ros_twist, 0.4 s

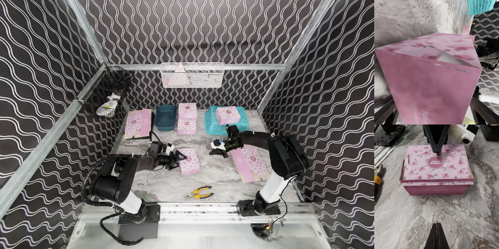R 283 -94 81, -12 86 -50, 99 14 -1, 0. L 255 92 53, 10 -87 -48, 10 -47 88, 93. Camera -60 72 799, 63 -3 -78, -5 -100 0

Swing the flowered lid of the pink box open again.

right_twist: {linear: {x: 0.000, y: 0.000, z: 0.000}, angular: {x: 0.00, y: 0.00, z: 0.00}}
right_gripper: {position: 0.000}
left_twist: {linear: {x: -0.007, y: 0.035, z: 0.005}, angular: {x: 0.02, y: 0.02, z: -0.02}}
left_gripper: {position: 0.093}
